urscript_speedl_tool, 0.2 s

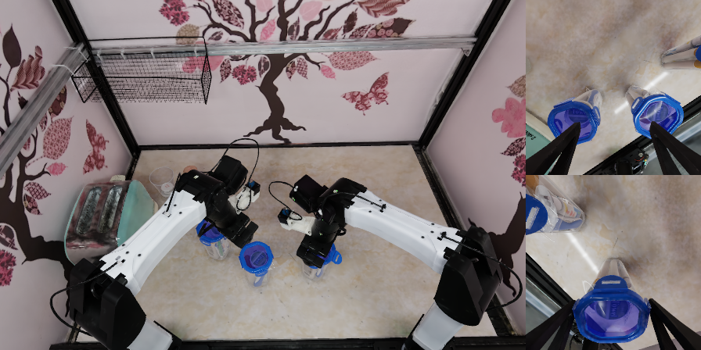R 121 739 362, -9 100 5, 50 0 87, 92. L -88 693 394, 16 97 19, 77 -1 -64, 91. Camera 882, -2 77 64, 100 2 0

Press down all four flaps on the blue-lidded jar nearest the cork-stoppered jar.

speedl(in_tool([0.000, 0.000, 0.000, 0.00, 0.00, 0.00]), a=5) # right
rq_move(0) # right
speedl(in_tool([0.000, 0.000, 0.000, 0.00, 0.00, 0.00]), a=5) # left
rq_move(1) # left
